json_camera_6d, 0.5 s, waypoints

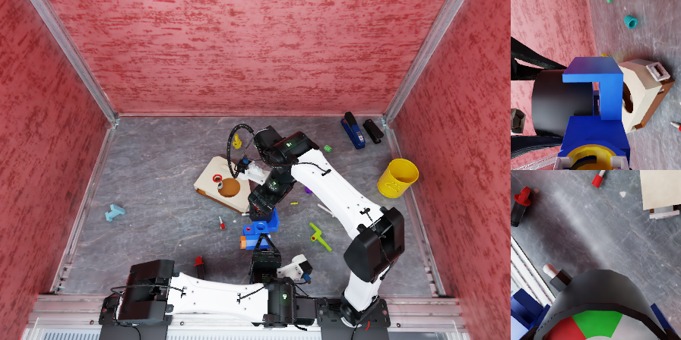R 21 96 789, -31 61 72, 58 -48 66, 68. L 19 187 747, -4 -65 76, -13 76 64, 36. Camera 924, -1 -52 -85
{"right": {"position": [0.021, 0.096, 0.789], "rotation": [-0.754, -0.625, 0.202, 0.576, -0.482, 0.660], "gripper": 0.068}, "left": {"position": [0.019, 0.187, 0.747], "rotation": [0.990, 0.074, 0.121, -0.135, 0.758, 0.638], "gripper": 0.036}}

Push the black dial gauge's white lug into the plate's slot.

{"right": {"position": [0.020, 0.100, 0.793], "rotation": [-0.754, -0.626, 0.199, 0.574, -0.480, 0.663], "gripper": 0.026}, "left": {"position": [0.019, 0.187, 0.747], "rotation": [0.990, 0.074, 0.121, -0.134, 0.758, 0.638], "gripper": 0.000}}
